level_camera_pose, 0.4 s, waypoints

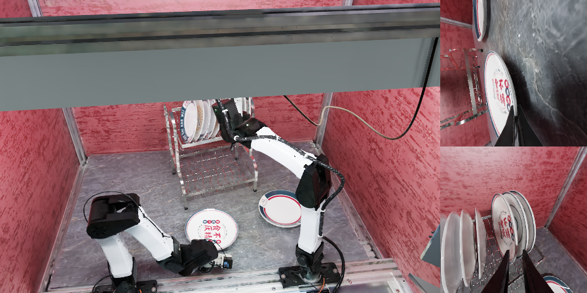R 61 668 1057, 17 24 96, 99 -2 -17, 22. L -44 1040 753, 35 57 74, -12 81 -57, 5. Camera 1076, 0 61 79, 100 0 0
R515667514517524596599498483022 L489760438535557574488581443005

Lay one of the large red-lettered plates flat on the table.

R516667516513524596599497487023 L489761438535557574488581443000
